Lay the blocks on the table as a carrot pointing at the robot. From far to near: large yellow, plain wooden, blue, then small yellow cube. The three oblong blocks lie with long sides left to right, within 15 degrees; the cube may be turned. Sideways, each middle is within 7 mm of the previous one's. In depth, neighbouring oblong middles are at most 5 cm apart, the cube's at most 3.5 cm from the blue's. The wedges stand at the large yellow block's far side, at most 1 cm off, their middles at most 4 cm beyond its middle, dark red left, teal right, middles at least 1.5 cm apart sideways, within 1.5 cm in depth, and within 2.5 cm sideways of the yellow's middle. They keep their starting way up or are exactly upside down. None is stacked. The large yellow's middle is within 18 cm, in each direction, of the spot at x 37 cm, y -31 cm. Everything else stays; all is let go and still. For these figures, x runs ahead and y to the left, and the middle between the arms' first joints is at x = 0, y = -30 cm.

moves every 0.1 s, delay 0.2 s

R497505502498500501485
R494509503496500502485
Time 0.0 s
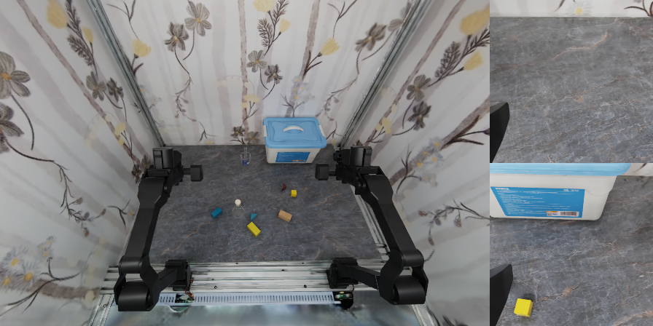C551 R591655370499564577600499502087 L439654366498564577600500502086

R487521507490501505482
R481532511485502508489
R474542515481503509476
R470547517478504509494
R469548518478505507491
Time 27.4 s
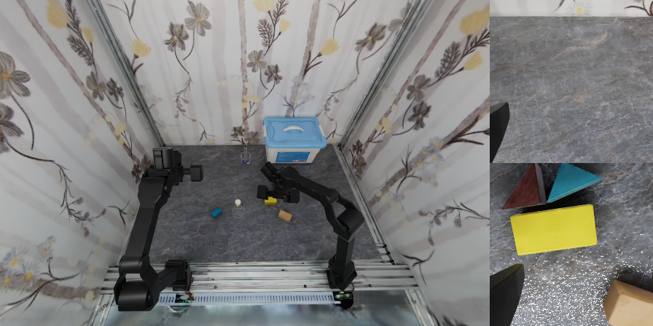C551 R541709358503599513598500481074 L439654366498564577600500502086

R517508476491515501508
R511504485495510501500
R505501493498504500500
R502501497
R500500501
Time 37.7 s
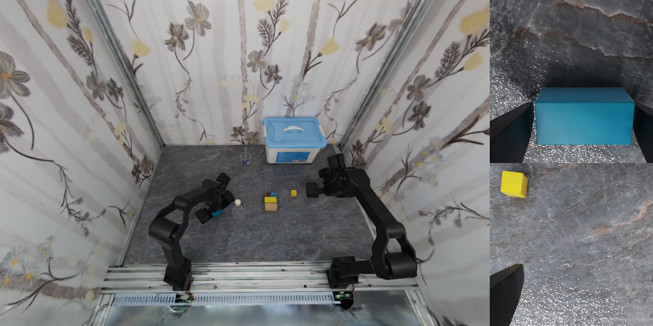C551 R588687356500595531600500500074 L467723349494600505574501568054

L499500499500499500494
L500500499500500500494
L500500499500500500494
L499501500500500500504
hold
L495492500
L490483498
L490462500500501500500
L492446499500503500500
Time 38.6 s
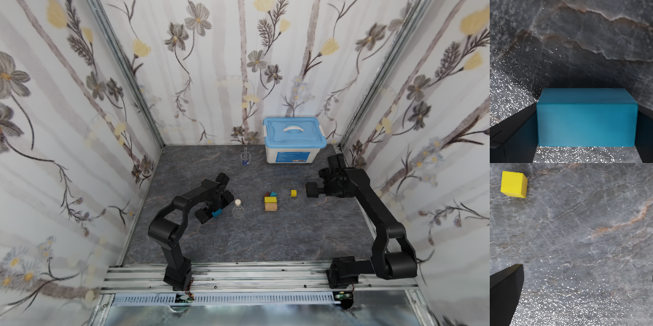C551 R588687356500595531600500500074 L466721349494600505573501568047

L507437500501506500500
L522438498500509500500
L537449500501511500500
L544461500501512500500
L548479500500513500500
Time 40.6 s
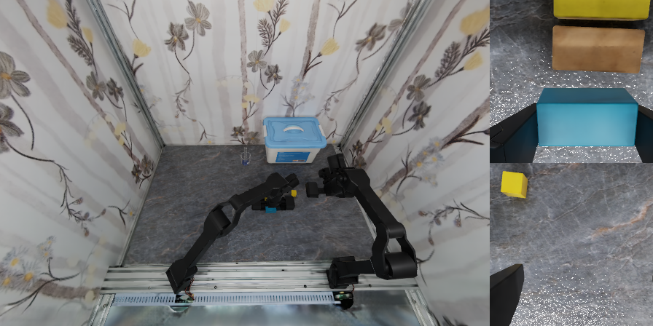C551 R588687356500595531600500500074 L532713348499600508600501502047

hold
L501498500
L500498500
L500498500
hold
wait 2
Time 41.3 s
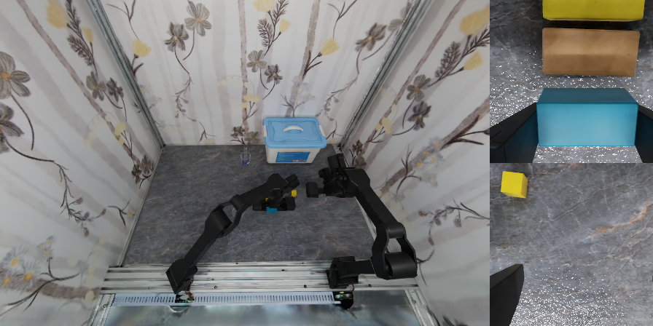C551 R588687356500595531600500500074 L533714348499600507600501502047

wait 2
L501504500
L502508499
L503514499
L503519498
L502518500
L501515501
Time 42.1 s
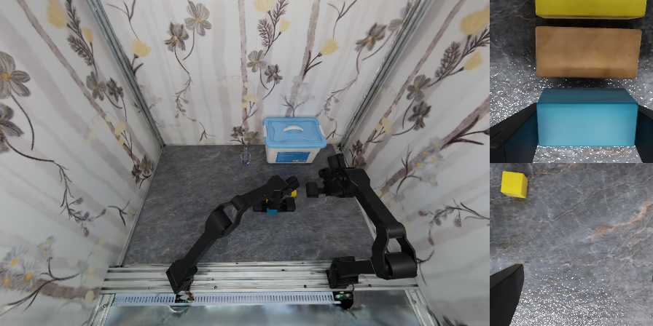C551 R588687356500595531600500500074 L533718348499600507600500502047

L500510501
L500506500
L501503500500500500518
L501501500501500500518
L501501500500500500513
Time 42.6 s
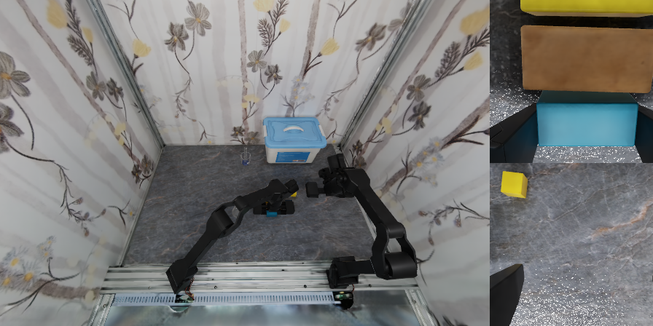C551 R588687356500595531600500500074 L534723348499600507600501502050

hold
hold
hold
hold
hold
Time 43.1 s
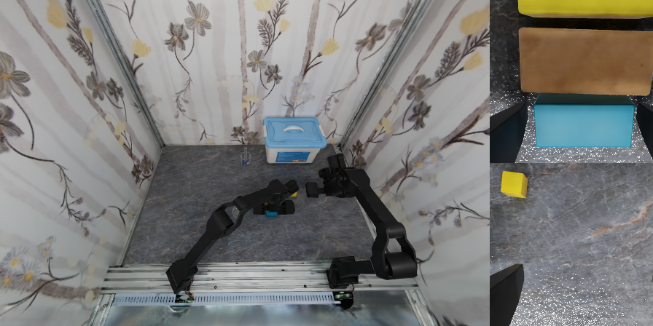C551 R588687356500595531600500500074 L534723348499600508600501502064

hold
L500493500
L499486500
R496503504499500500493 L499477500
R494508507497501501493 L499473499
R483518517493502502490 L489476494501501499500
R476526525489504503500 L479480489502500498500
R469534532485505502488 L464485479503500497500
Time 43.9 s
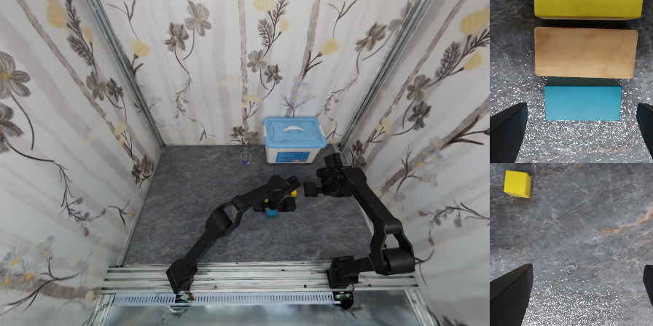C551 R586689358499596528600501500064 L533714348499600508600501502064

R466537536484505501500 L455485470504500497500
R467535534485505500500 L448486467504500497500
R471531531487505499506 L447484468504500496500
R480520522492503499500 L447484475505501496500
R488512513495502499500 L447484483505500497500
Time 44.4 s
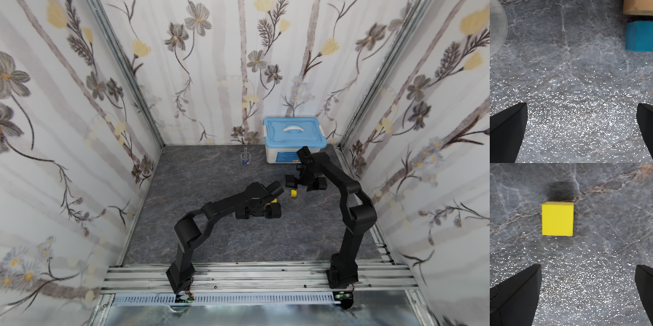C551 R570707373500600504600500491053 L513705335505599513600495502064

R495505505 L446484496506500498500
R499502502 L447483504506500499500
L447483517507500502500
L447483525507499503500
L447483533508499504500
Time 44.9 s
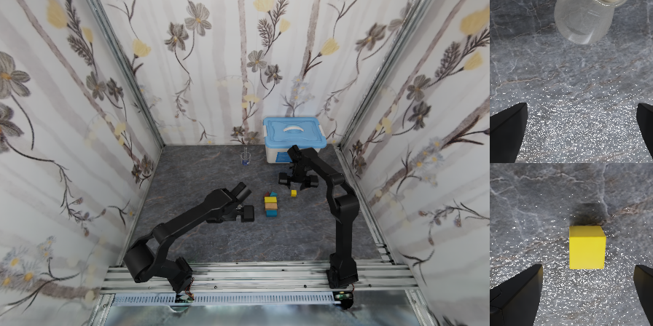C551 R566712377502600496599498489052 L484695333509597524600491501064

L449483537508499505500
L455484533506500506500
L461486527505500505500
L475491516504500503500
L485495508502500502500
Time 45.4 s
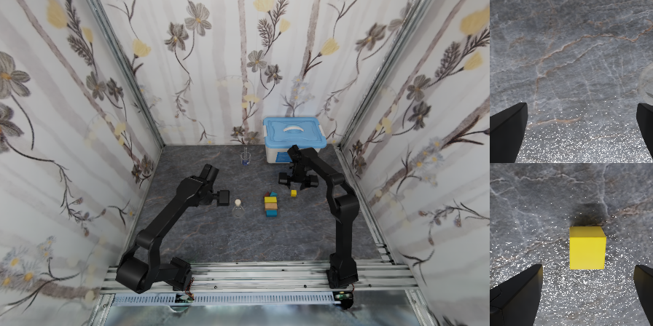C551 R566712377502600497599498489052 L462688348502594534600498501064

L495498503
L498499501
hold
hold
hold
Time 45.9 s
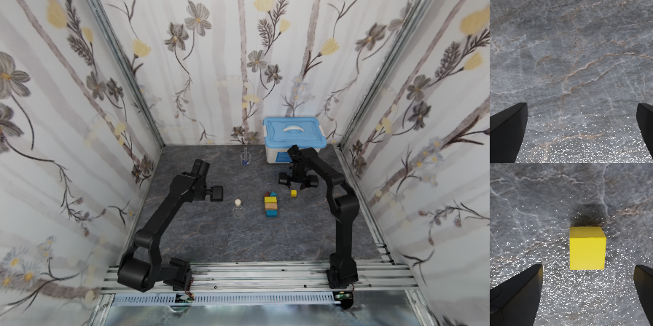C551 R566712377502600497599498489052 L456686351500593537600500501064

R500504500
R501509500
R501517500
R501521500
R501520500
R500517499
R500511500500499501487
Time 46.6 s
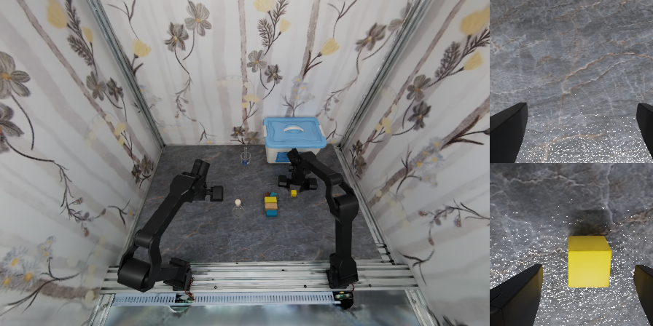C551 R566719377502600497599498488052 L456686351500593537600500501064

R500507500500499501487
R500503500500500500473
R500501500500500499482
R501501499500500500486
R500500500500500500495
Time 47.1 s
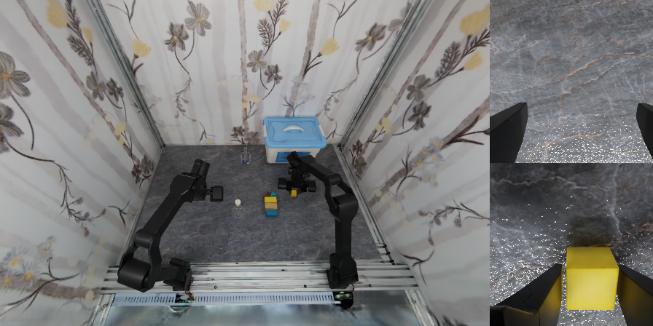C551 R566722377501600497599499489026 L456686351500593537600500501064

R499500499500500500494
R500500500500500500494
R501501500500500500504
hold
R500493499
R500486499
R496477496
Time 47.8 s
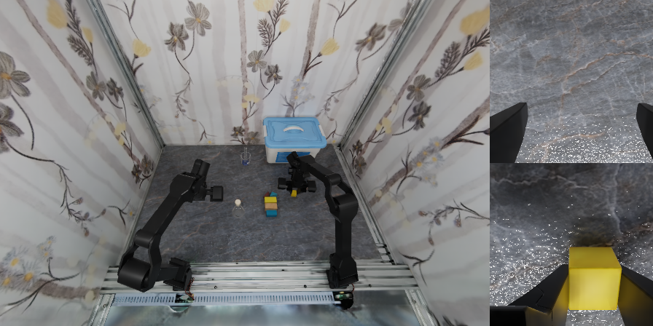C551 R566722377501600497599499489022 L456686351500593537600500501064

R492472492
R481474480500498500500
R473477470500497500500
R464486459500496500500
R460492455500496500500
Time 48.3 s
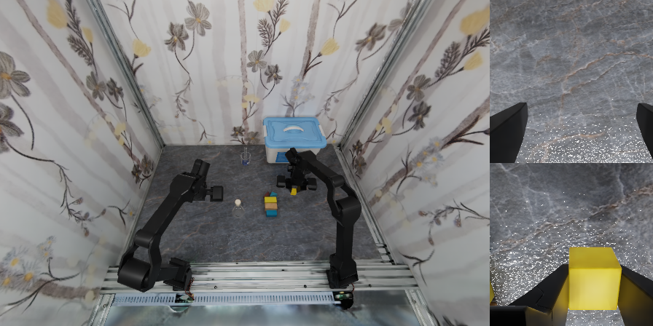C551 R562711372501600497600498491022 L456686351500593537600500501064

R459502453500495500500
R459508454500495500500
R465511460500497500500
R468511465500497501500
R479508477
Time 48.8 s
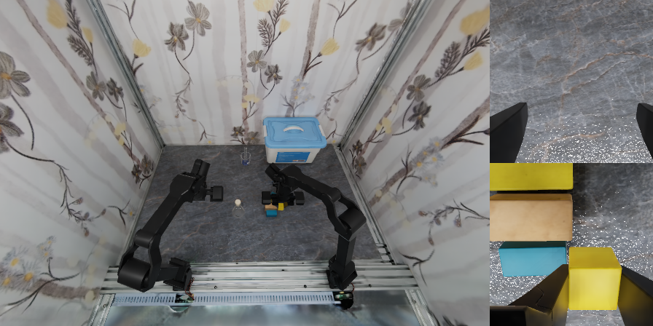C551 R543710349503600497600497499022 L456686351500593537600500501064

R488504486
R496500495
R498499498
hold
hold
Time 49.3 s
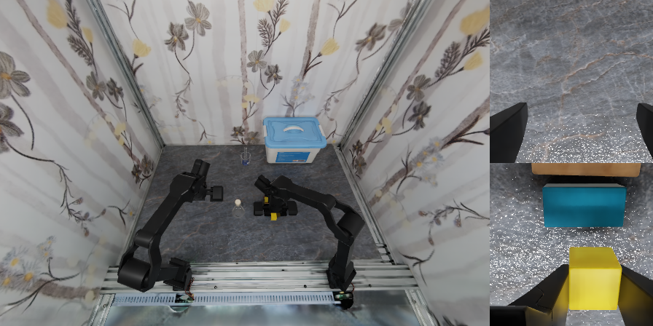C551 R535713340503600497600497500022 L456686351500593537600500501064

hold
R499503502
R498508502
R499514502
R499519502
R500518502
R500515502
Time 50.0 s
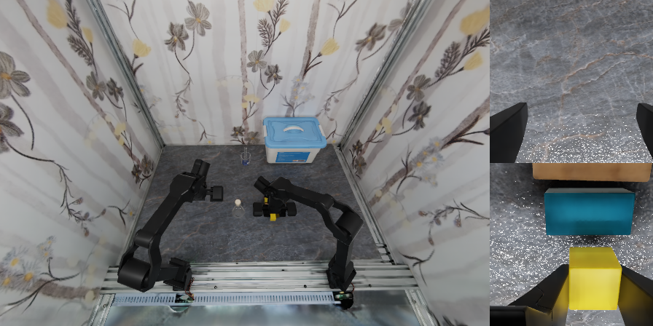C551 R535716341502600497600498500022 L456686351500593537600500501064

R500510501
R500506501
R500503500500499500519
R501502500500499500519
R501501500500500500512
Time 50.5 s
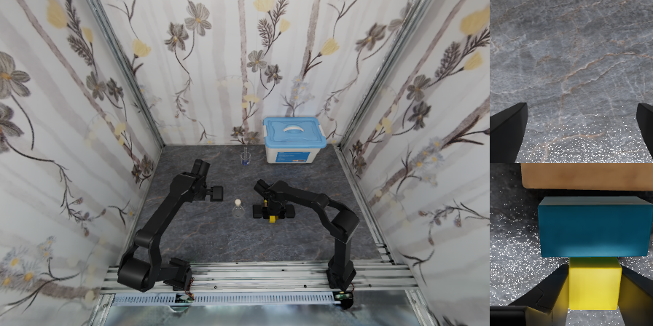C551 R535722341502600497600498500025 L456686351500593537600500501064

hold
hold
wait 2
R500493500
R500486500
R500473502502500500500
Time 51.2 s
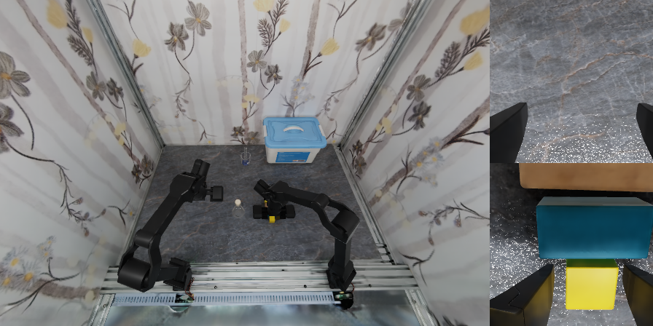C551 R535722341502600497600498501039 L456686351500593537600500501064

R499463504503500500500
R500455510508500500517
R500452513511500501516
R500449517515500501523
R500447519516500501513
